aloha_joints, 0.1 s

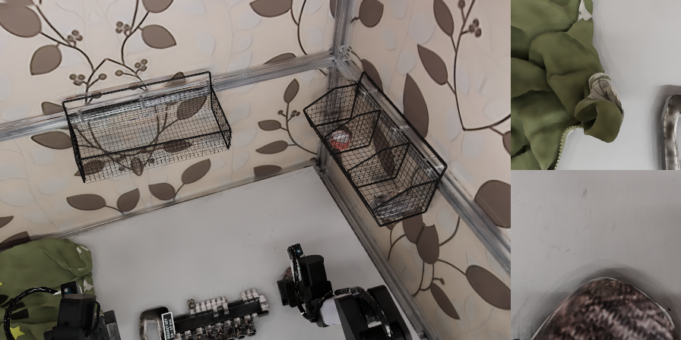R joints -4 90 27 19 -1 -3, 359 -321 22, 72 -1 -70, -1 -100 1, 80. L joints -26 78 61 -39 -15 -20, 335 189 170, 60 0 -80, -2 -100 -1, 93. Camera -200 -15 1162, 63 -22 -74, -35 -94 -1
[-0.454, 1.354, 1.069, -0.677, -0.260, -0.354, 1.00, -0.065, 1.574, 0.477, 0.334, -0.022, -0.049, 0.85]

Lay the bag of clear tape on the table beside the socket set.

[-0.454, 1.354, 1.069, -0.677, -0.260, -0.354, 1.00, -0.065, 1.578, 0.478, 0.317, -0.026, -0.052, 0.83]
